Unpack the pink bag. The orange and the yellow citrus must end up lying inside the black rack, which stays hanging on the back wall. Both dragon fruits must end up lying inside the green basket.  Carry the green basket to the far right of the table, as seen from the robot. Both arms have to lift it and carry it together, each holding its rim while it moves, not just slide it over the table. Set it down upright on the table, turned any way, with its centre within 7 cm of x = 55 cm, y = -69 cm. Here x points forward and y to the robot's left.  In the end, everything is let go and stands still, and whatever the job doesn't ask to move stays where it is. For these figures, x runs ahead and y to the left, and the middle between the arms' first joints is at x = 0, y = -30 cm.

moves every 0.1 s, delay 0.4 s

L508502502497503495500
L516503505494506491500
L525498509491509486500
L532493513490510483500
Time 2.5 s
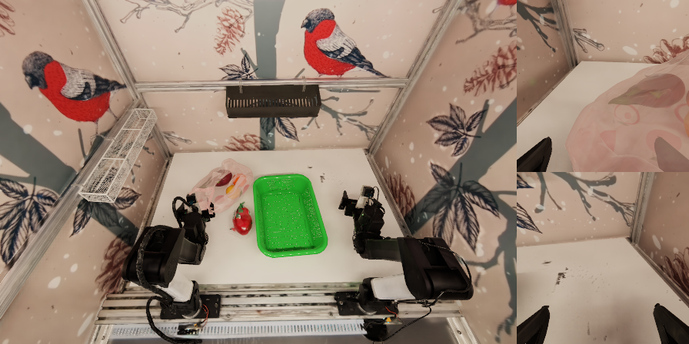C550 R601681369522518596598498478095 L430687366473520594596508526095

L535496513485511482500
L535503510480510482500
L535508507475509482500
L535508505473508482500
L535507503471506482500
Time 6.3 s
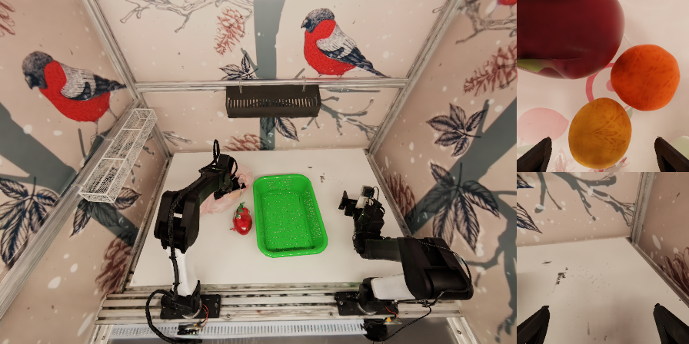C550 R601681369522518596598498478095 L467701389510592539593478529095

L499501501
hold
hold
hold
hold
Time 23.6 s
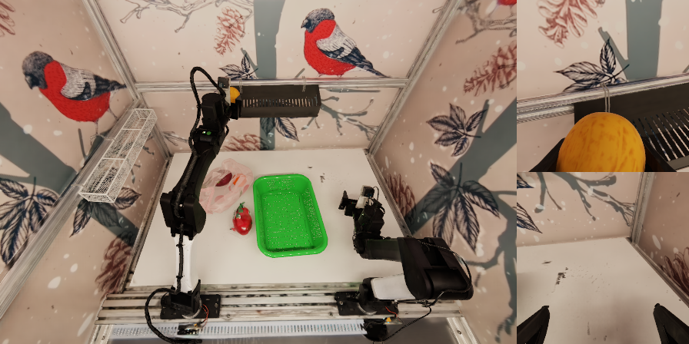C550 R601681369522518596598498478095 L474606437520499598598509480063

L499510508
L498508506
L498506504
L498505504
L498505504
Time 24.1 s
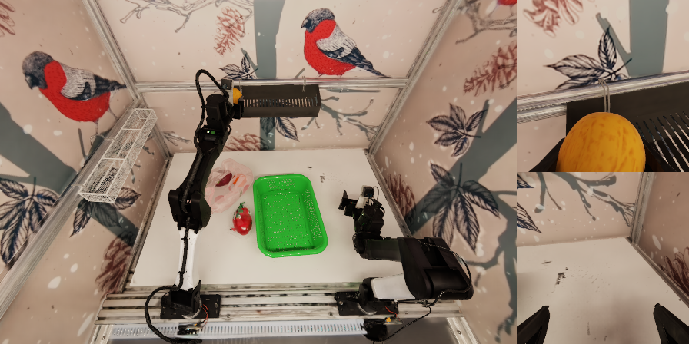C550 R601681369522518596598498478095 L475610442520498598598509480063

L498506504
L498506504
L499505503
L499503502
hold
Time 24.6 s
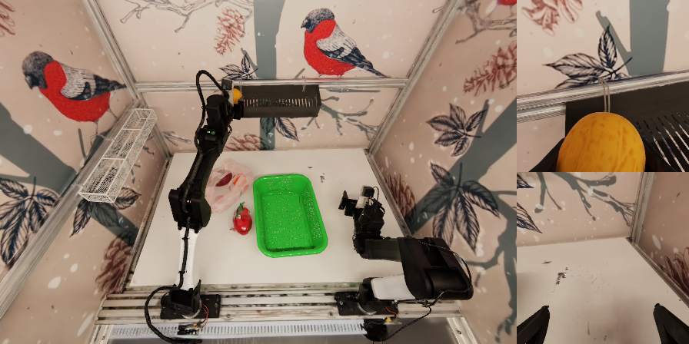C550 R601681369522518596598498478095 L475611442520498598598509480063

hold
hold
hold
hold
hold
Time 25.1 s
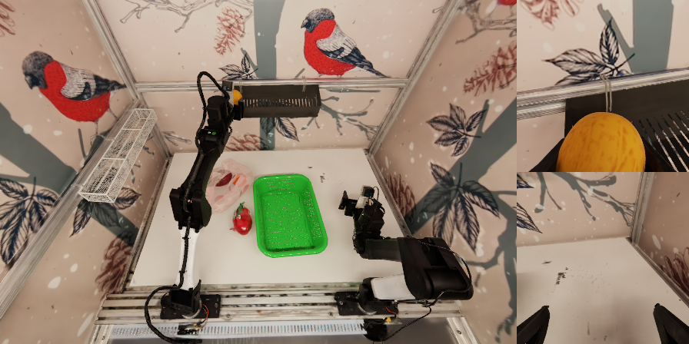C550 R601681369522518596598498478095 L475612443519499598598509481063

hold
hold
L500501500500500500520
L500501500500500500520
L500501500500500500513
hold
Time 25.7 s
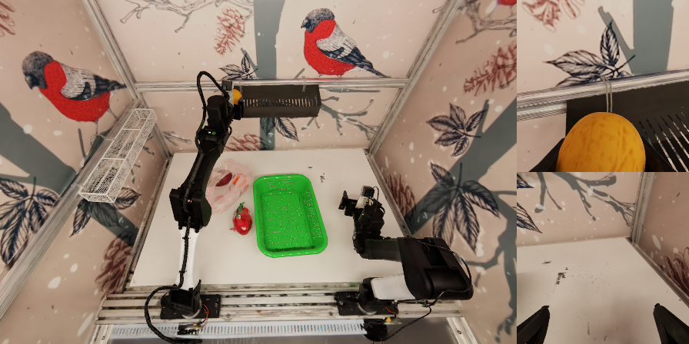C550 R601681369522518596598498478095 L474612443519498598598509481063

L498499490498500500500
L496497479496500501500
L492492457493500502513
L488487439491500502512
L488500429485500496507
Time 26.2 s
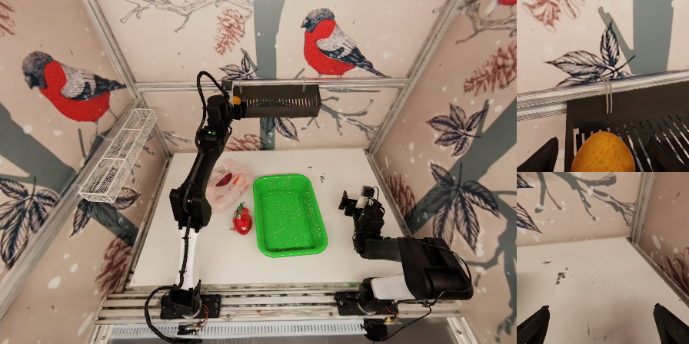C550 R601681369522518596598498478095 L474612443519498598598509481082

L489511425480500490500
L495536439473498483500
L500560454466496478500
L504580467461493476500
L506593469457491475500
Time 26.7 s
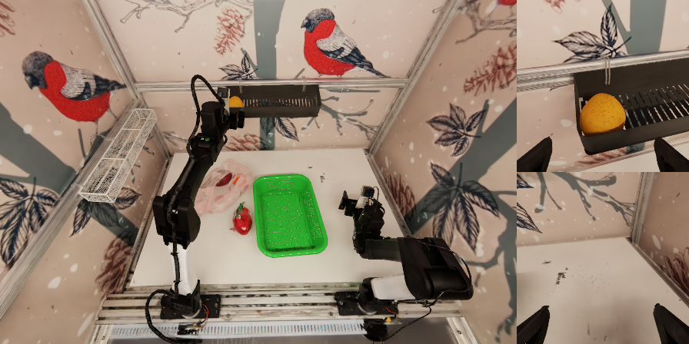C550 R601681369522518596598498478095 L471615427519511598598506480094

L507592466456488476500
L508588464457486477500
L508589464457483478500
L508596464455481480500
L508595464456481483500
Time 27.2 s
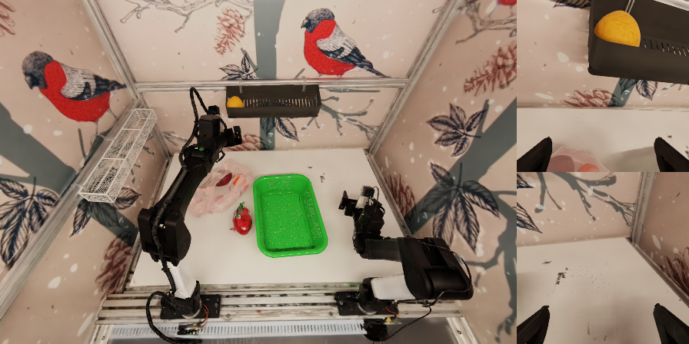C550 R601681369522518596598498478095 L469635412517542589597475493094

L507587463459481486500
L505565469468484491500
L504546476477487494500
L503526482485492497500
L503513486490496498500
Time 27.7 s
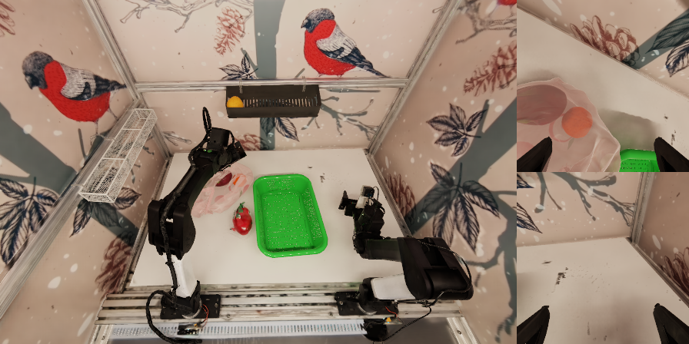C550 R601681369522518596598498478095 L470664404515574566586457529094

L503505487493498499500
L503504488494500499500
L503506487494500500500
L503507487494501500500
L503506489495501500500
